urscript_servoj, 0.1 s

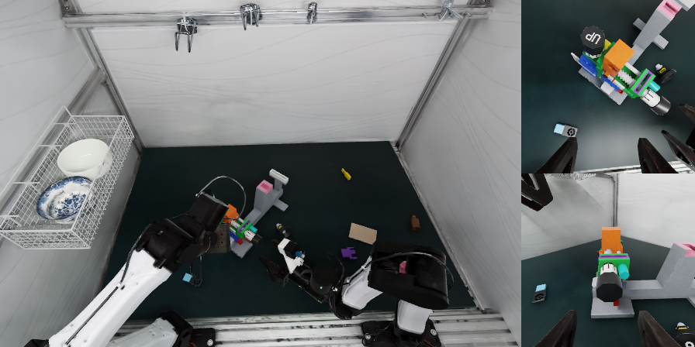R joints 67 105 21 82 19 2, 207 48 123, 66 75 -4, 75 -66 -1, 57. L joints -39 58 65 -67 -14 -33, 210 192 223, 53 -11 -84, -5 -99 10, 59. Camera -129 82 875, 64 -2 -77, -4 -100 -1
servoj([1.1696, 1.8252, 0.3631, 1.4303, 0.3323, 0.0288]) # right
rq_move(92) # right
servoj([-0.6733, 1.0098, 1.1333, -1.1657, -0.2364, -0.5775]) # left
rq_move(86) # left

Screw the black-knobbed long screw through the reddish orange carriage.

servoj([1.1711, 1.8666, 0.4051, 1.4678, 0.3447, 0.0030]) # right
rq_move(89) # right
rq_move(87) # left
